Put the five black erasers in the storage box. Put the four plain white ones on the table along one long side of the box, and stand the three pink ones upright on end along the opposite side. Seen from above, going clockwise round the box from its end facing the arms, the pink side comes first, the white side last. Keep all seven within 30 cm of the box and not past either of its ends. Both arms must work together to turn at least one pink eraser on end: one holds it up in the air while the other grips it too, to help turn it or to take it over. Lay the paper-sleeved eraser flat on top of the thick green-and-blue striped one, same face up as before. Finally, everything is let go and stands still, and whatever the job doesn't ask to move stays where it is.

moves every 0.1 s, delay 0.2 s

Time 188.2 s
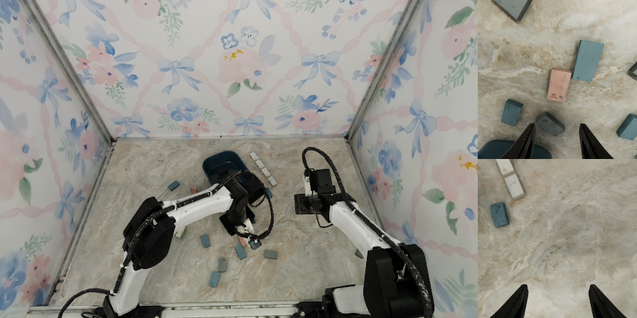C550 R562703366497587549600500506063 L502713346505600502415506447042

R508500494500502499500 L499506492498508505500
R508500494 L499507493498508505500
R509500494500502499500 L499508492498508505500
R509500494 L501509492498507505500
R506500494 L500506493498506504500
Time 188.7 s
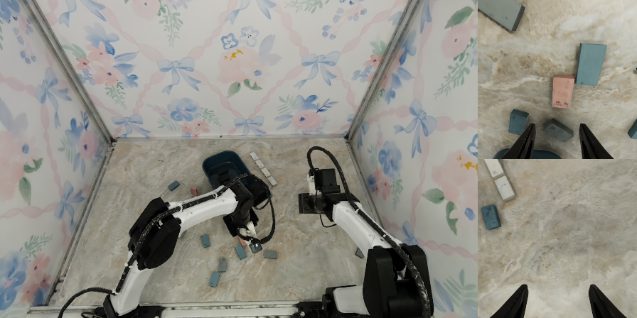C550 R565703366498587549600500504063 L504715346504600502411504455042

R503500494 L499504494498504503500
R502500494 L498501494498503503500
R501500494 L498501494498502503500
R502500494 L497501494498502503500
R501499496 L497501494498502503500
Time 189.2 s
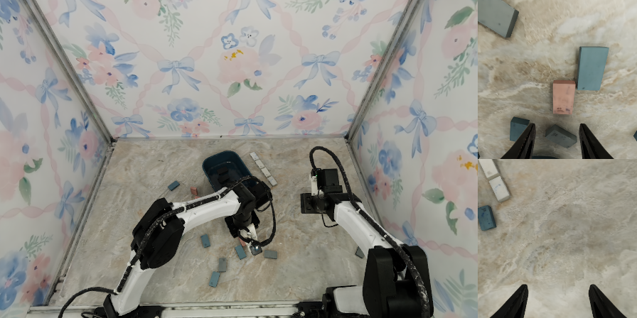C550 R567703366499587549600500503063 L505717345503600502409503458042

R501500498 L496502494498502503500
L496502495498501503500
L496501496498501503500
L497500498
L499500499
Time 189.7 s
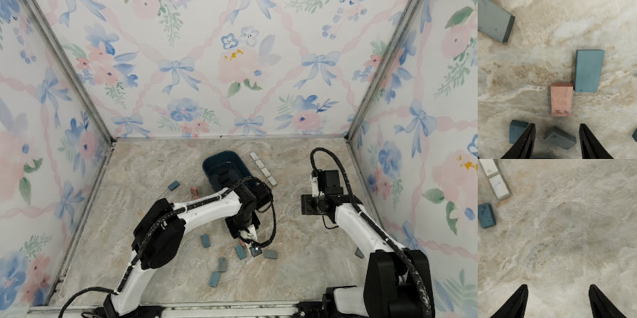C550 R567703365499587549600500503063 L504717344501600501409501460042

hold
hold
hold
L500506500
L500511500
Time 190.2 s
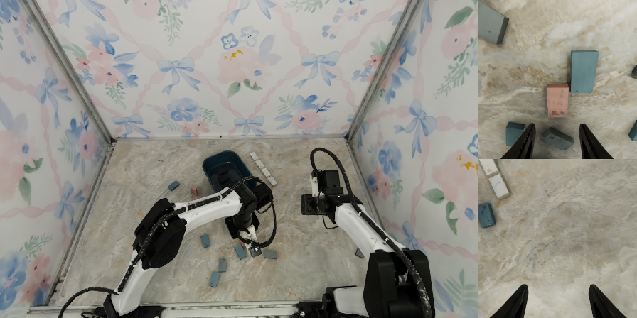C550 R567703365499587549600500503063 L504717344500600500408500460042

L500515500
L500518500
L499515500
L500513500
L500512500
L499514500
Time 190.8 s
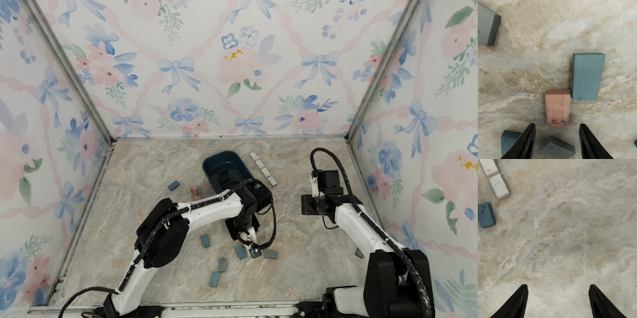C550 R567703365499587549600500503063 L504720344499600500408499460042

L499515499
L499513499
L499509500
L499507500
L499506500
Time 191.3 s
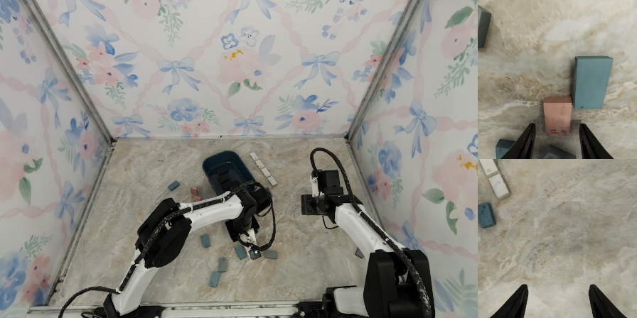C550 R567703365499587549600500503063 L504724344500600500408500460042

L499506499
L498506499
L498505499
L499502500
hold
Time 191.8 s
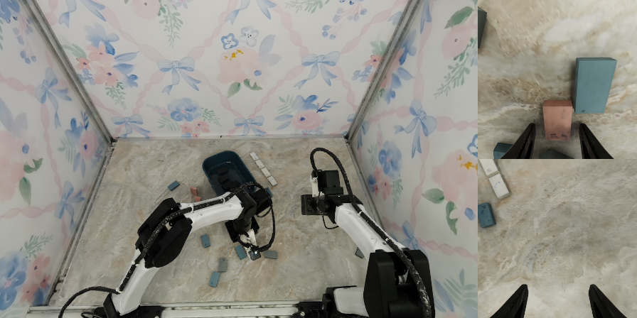C550 R567703365499587549600500503063 L504725344499600500408499460042

hold
hold
hold
L500500500500500500469
L500500500500500500469
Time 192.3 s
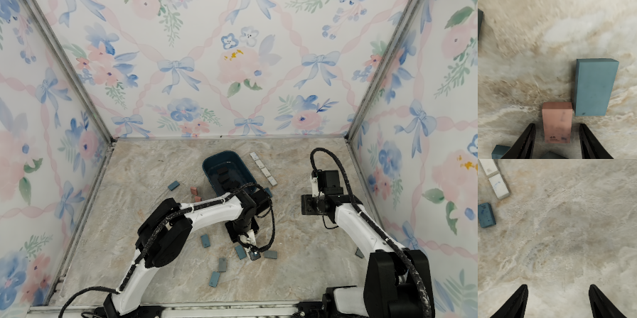C550 R567703365499587549600500503063 L504725344500600500408500460042

L500500500500500500483
L500500500500500500488
L500500500500500500488
L500500500500500500488
R492498499503496500500 L500489500
R485496497505490501500 L499478500
R476493496509484501500 L496467500496496498490
